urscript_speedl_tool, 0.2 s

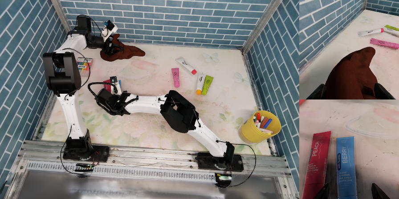R -149 785 500, -9 60 79, 99 -6 16, 57. L -149 639 713, 82 43 36, 41 -2 -91, 65. Camera 830, 2 86 51, 100 -2 0

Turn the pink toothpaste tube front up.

speedl(in_tool([0.033, 0.140, -0.027, -0.02, 0.02, 0.05]), a=5) # right
rq_move(96) # right
speedl(in_tool([0.000, 0.000, 0.000, 0.00, 0.00, 0.00]), a=5) # left
rq_move(169) # left
